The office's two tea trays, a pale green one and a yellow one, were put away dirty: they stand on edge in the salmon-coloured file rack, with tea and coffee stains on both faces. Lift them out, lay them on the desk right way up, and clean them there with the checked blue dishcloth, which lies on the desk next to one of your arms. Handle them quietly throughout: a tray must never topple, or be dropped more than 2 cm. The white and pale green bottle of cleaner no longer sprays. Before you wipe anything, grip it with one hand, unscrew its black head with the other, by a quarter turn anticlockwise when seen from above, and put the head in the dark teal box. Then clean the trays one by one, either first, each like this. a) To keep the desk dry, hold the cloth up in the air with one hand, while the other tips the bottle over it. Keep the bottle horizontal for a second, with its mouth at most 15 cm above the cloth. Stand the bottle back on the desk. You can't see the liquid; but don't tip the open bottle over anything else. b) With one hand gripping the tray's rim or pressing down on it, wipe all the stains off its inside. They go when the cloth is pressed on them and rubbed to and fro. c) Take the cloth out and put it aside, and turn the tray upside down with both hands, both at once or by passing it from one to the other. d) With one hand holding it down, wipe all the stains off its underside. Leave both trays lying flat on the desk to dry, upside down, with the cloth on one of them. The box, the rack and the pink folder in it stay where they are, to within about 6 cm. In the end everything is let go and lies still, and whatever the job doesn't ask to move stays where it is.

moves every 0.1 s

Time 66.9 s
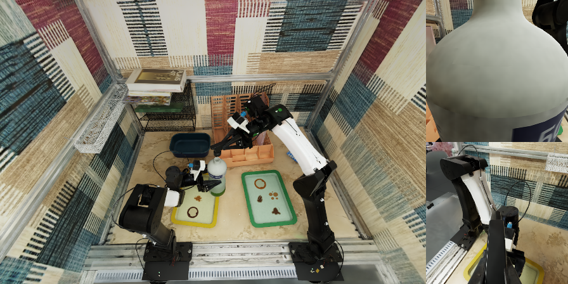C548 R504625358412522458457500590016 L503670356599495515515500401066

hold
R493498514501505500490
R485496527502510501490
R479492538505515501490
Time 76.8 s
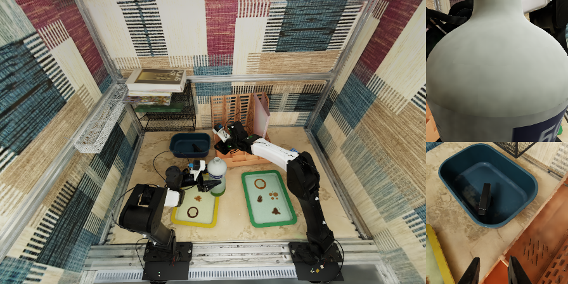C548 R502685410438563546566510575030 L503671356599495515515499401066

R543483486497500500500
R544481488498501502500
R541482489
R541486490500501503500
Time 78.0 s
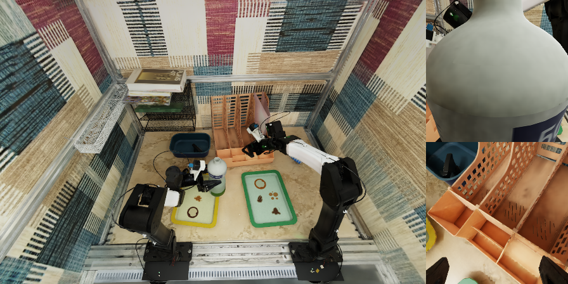C548 R543683405443567548574516565091 L503671356599495515515499401066

R537494489501501503500
R529493492502501503500
R529493493502501502500
R529495492
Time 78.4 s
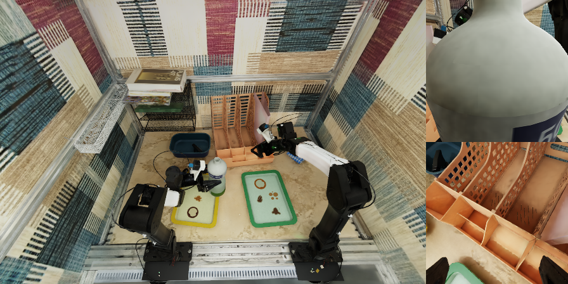C548 R555683404445566550576516563091 L503671356599495515515499401066

R536498490501500501500
R528498491
R528499492500500500500
R528501492500499500500
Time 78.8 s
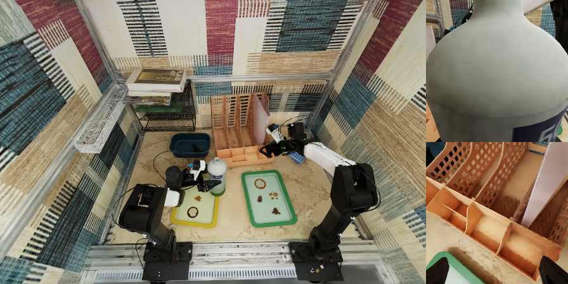C548 R566684405447566553578515560091 L503671356599495515515499401066

R535503492500499499500
R529503492
R528503493500499499500
R528505494500499498500
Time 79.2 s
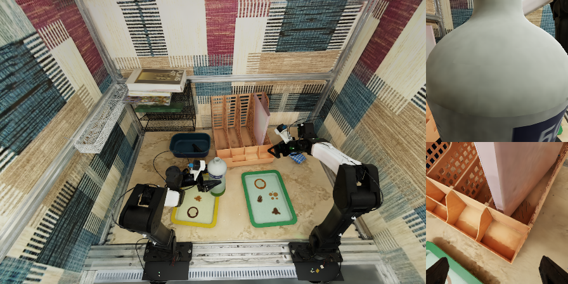C548 R577685405450567554580513558091 L503671356599495515515499401066

R534508496500499498500
R529507497
R528510499499499498500
R528513502498498497500
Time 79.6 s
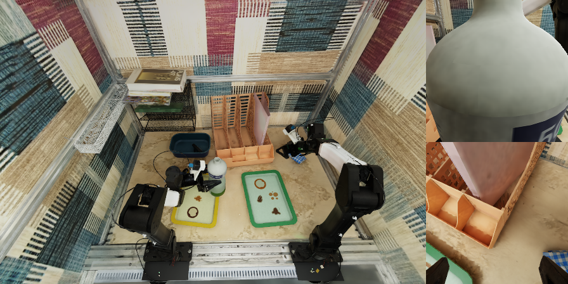C548 R589687406454569556582509557091 L503671356599495515515499401066

R534515505498499497500
R528511504
R528510504499499498500
R528510505499498497500
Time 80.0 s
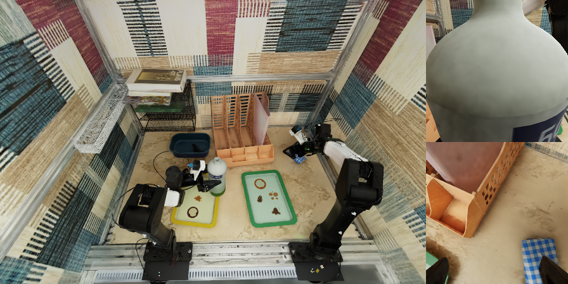C548 R600690408458571556583506555091 L503671356599495515515499401066

R532511507499499497500
R527511504
R523511502498499499500
R517509502499498499500
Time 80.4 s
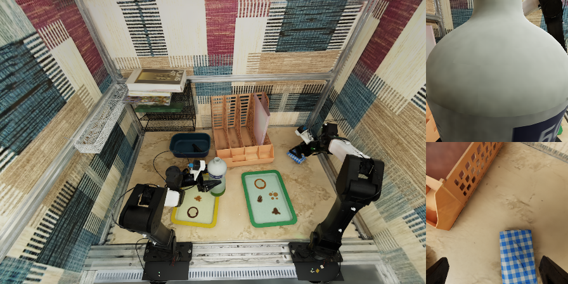C548 R610693411462573557584502554091 L503671356599495515515499401066

R516508502
R514507501499499500500
R511507500
R508505501
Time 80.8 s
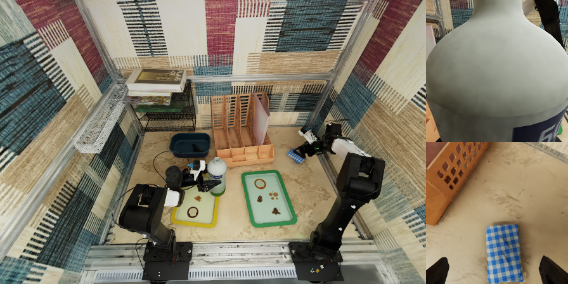C548 R615695412464573557584500554091 L503671356599495515515499401066

R506505500498499501500
R506505500
R506506499
R507506499498499501500
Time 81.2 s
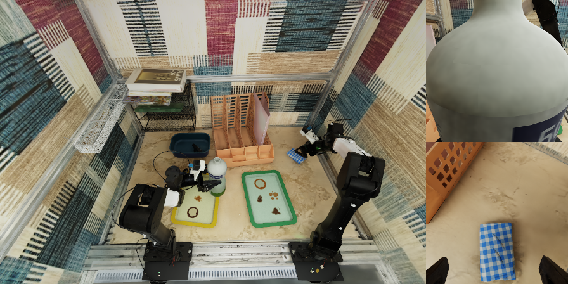C548 R618695413465574557584498554091 L503671356599495515515499401066

R504506499
R501505498
R499504498
R498504498
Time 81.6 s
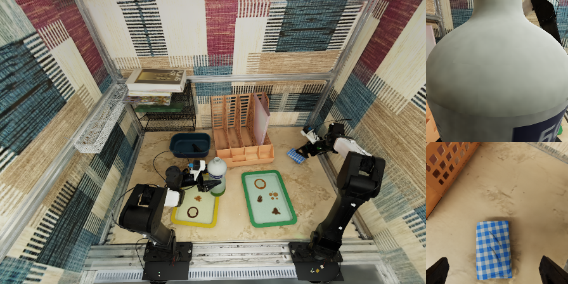C548 R619696413465574557584498554091 L503671356599495515515499401066

R498504498
R498504498498500503500
R498503498
R499502499
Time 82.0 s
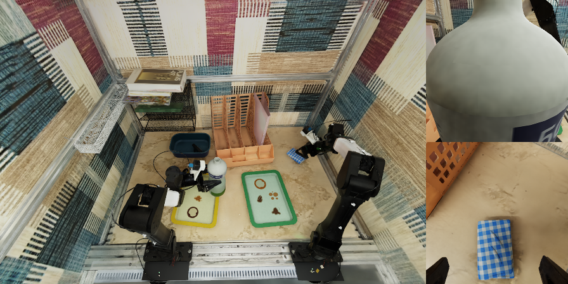C548 R619697412464575556584500554091 L503671356599495515515499401066

hold
hold
hold
hold
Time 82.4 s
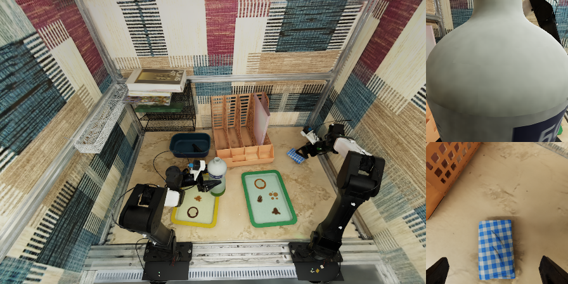C548 R619697412463574556584501555091 L503671356599495515515499401066

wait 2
R500508502502498499500
R500515505504496498500
R500529504503496499500
R500542501501496499500
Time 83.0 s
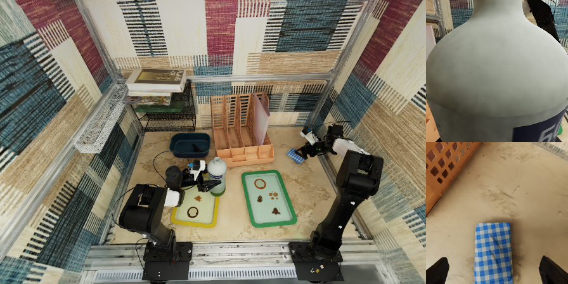C548 R619701414462573556583500556091 L503671356599495515515499401066

R500546497499497500500
R500542497
R500532498
R500526499502498498500
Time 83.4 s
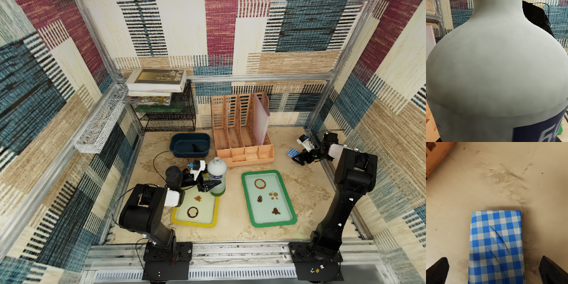C548 R619712412460574554582503557091 L503671356599495515515499401066

R500517500
R499511500
R499507498
R499506497
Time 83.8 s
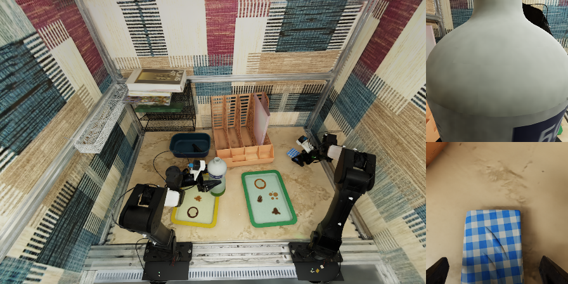C548 R619715413461574555582501558091 L503671356599495515515499401066

R498506496
R498507496
R498505496
R499502499
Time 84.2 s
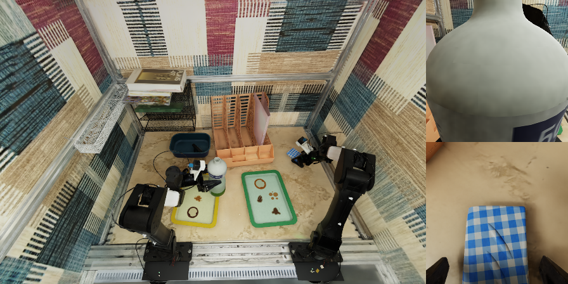C548 R619716412460574554581501558091 L503671356599495515515499401066

R500500500500500500460
R500500500500500500460
R500500500500500500460
R500500500500500500460
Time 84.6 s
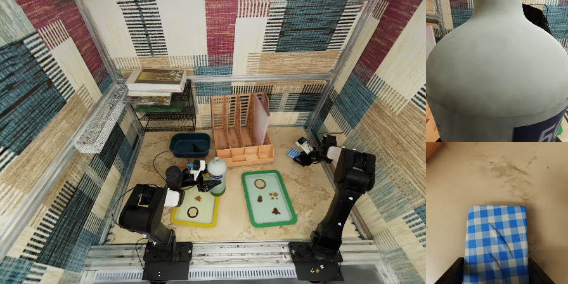C548 R619717412460574554581500559059 L503671356599495515515499401066

R500500500500500500460
R500500500500500500460
R499497498499500501490
R498494496497500501490
R495482492498499503490
R492470490498499504490
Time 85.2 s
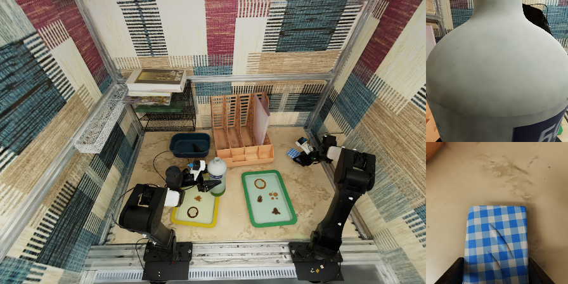C548 R618716411459574553581502559059 L503671356599495515515499401066

R486457487503496505490
R482446487509495506490
R482446490513494506490
R478453483512493507490 L498501505499496500490
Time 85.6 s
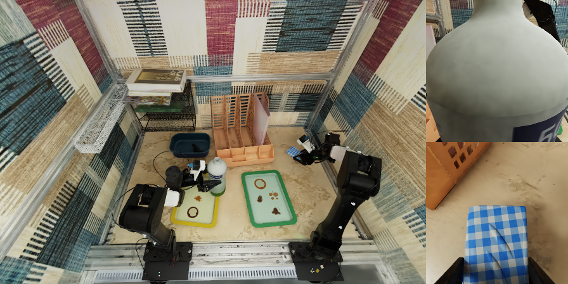C548 R614707408454571554579504561059 L503671356599495515515499401066

R476460478512493508490 L496502511498492501490
R477466476511493508490 L495503514498490501490
R475465476512493508490 L492500517499486501490
R473463478513494507490 L489497520500483501490
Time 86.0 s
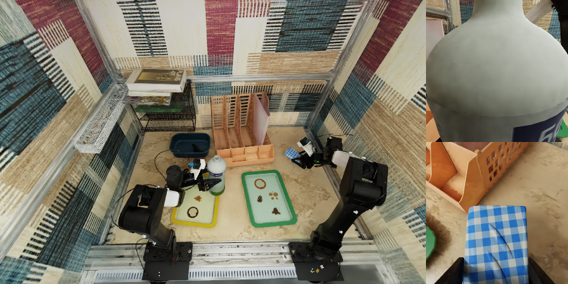C548 R606700399445562556574506567059 L502672359597497523523496403066

R474467479512494506490 L488495520501483501490
R470467480512494506490 L485495522501481502490
R467469481512494506490 L484496524501480502490
R467473483510495505490 L485495521502481502490
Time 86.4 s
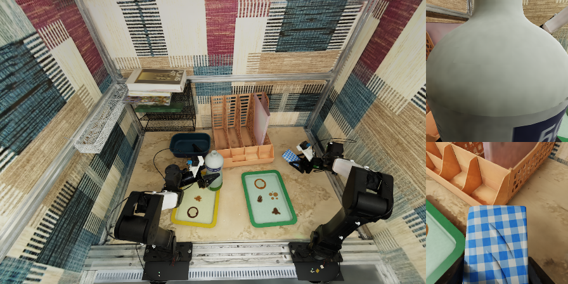C548 R599695391439554558571504570059 L499670365592498538538497408066

R464474485510494504490 L485495521502480502490
R462475487510495504490 L484494522503479502490
R465478488509495504490 L485494519503481502490
R463478488509495504490 L487494517504480503490
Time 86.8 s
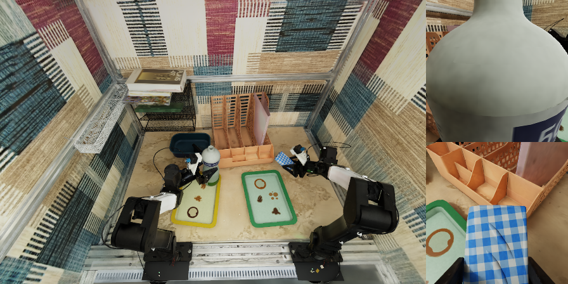C548 R587692385434549557566502575059 L495669371584499554554500416066

R462477490509496503490 L488494515504480503490
R463479490509496503490 L489494513504481503490
R463479489508496502490 L491496510505481503490
R465481490508497502490 L492498507504480503490
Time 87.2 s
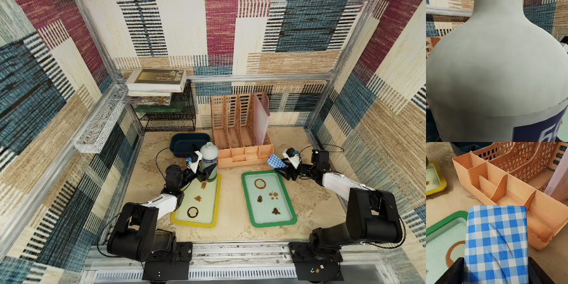C548 R574689379428544554560500580059 L493667374574499567567504426066

R464483490508497502490 L493498505505481503490
R463483489507497502490 L493496503505481503490
R463483489507497502490 L492496502505482503490
R463482489507496503490 L494496499505482502490
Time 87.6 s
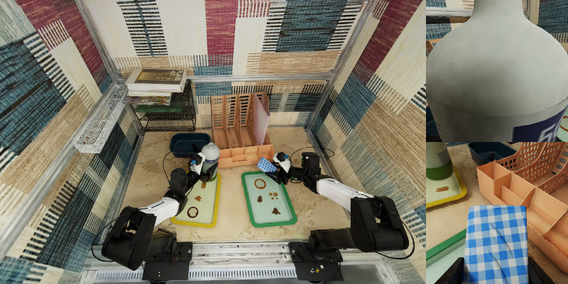C548 R563688374424541550554498584059 L494667375565499576576507436066

R475484494507499502490 L493496499504486502490
R475484494506498503490 L492497499504486501490
R471483492505497503490 L491496498504485501490
R463482488505494504490 L493497495504485501490
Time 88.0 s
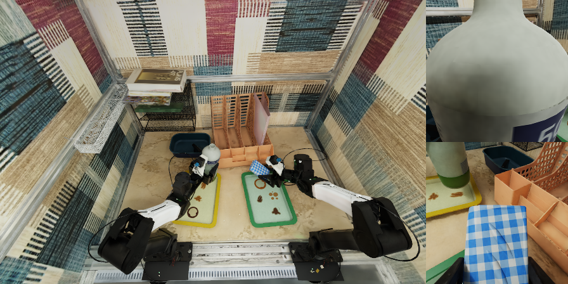C548 R551687369419538544547498588059 L494668374554499584584510446066

R473483492505496504490 L493494496504487500490
R473483493504496504490 L490493497504486500490
R470483492503495505490 L489494496504485500490
R463483488503493505490 L490495494504485500490
